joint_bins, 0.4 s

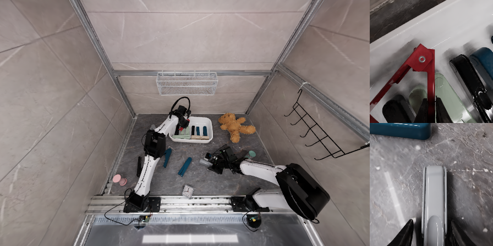R joints 29 82 26 -4 -22 -32, 221 -117 20, 22 54 -81, 91 -41 -3, 47. L joints -22 144 129 -47 6 11, 547 59 69, 39 -28 -88, -57 -82 1, 8. Camera -47 65 801, 64 0 -76, -1 -100 0

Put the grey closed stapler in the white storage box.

128 128 128 128 127 128 0 128 126 125 131 128 128 52
